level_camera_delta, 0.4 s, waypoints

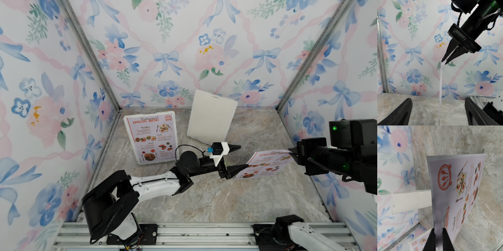R 351 455 256, -9 78 62, 9 63 -77, 8. L 185 491 256, 96 -25 13, 13 0 -99, 69. Camera 797, 0 78 63, 100 0 0

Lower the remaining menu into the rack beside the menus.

R500485499509500501492 L502492500500500497501
